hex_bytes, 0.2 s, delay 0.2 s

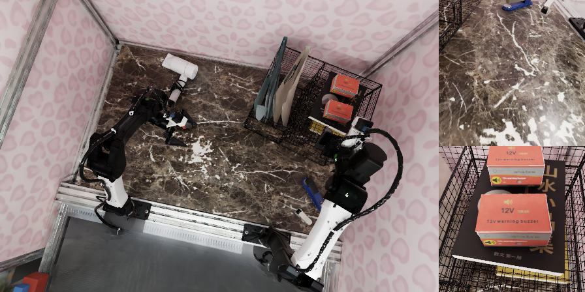R 384 741 169, 25 59 77, 95 0 -31, 96. L -123 942 216, 87 31 -39, -34 -19 -92, 96. Camera 1068, 0 98 18, 100 0 0

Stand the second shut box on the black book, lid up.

done
